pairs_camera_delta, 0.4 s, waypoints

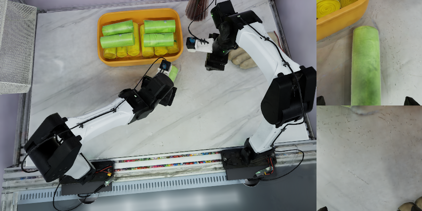R 196 -177 873, -14 20 97, 18 -96 22, 77. L 16 -74 871, 28 -36 89, 91 38 -14, 78. Camera 909, -1 -30 -95

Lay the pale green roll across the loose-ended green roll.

R: position x=+14 y=+20 z=-4 rotation rx=-2.3 ry=-0.9 rz=+0.1 grip=+1 | L: position x=-1 y=+0 z=+0 rotation rx=+0.0 ry=-0.3 rz=+0.8 grip=+1
